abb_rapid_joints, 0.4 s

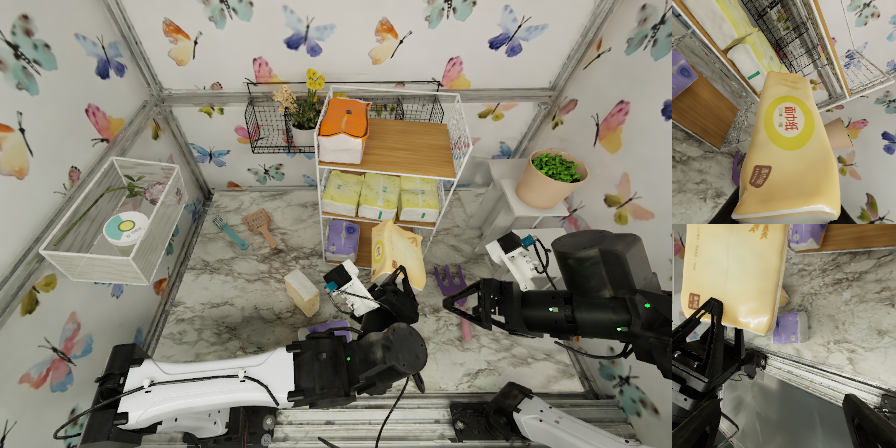R joints 33 56 91 -84 -20 42, 129 -153 351, 33 64 -70, 11 -76 -64, 89. L joints -84 80 68 -10 -61 -78, 196 -41 332, 93 -34 -16, -4 -53 85, 39. Camera -51 62 797, 63 0 -78, -1 -100 0
T_ROB_R: MoveAbsJ [33.1,56.0,91.3,-83.6,-20.0,42.0], vmax, fine, tool0;
T_ROB_R: g_MoveTo 89.4;
T_ROB_L: MoveAbsJ [-83.5,79.6,68.1,-10.0,-60.7,-78.1], vmax, fine, tool0;
T_ROB_L: g_MoveTo 39.2;

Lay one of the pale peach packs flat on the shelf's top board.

T_ROB_R: MoveAbsJ [31.7,51.4,86.6,-84.3,-16.1,38.7], vmax, fine, tool0;
T_ROB_L: MoveAbsJ [-75.7,88.0,90.8,-8.2,-47.9,-91.9], vmax, fine, tool0;
T_ROB_L: g_MoveTo 16.8;
